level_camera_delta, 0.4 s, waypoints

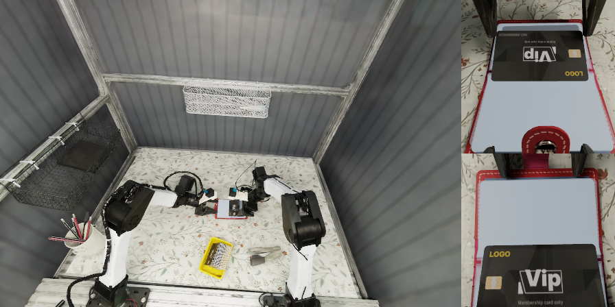R 68 810 448, -57 82 1, 3 0 100, 85. L -52 827 453, 88 47 -1, -1 1 -100, 55. Camera 843, 2 71 70, 100 -3 0

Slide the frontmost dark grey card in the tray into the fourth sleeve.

R498501500500500501498 L497510499498498504501
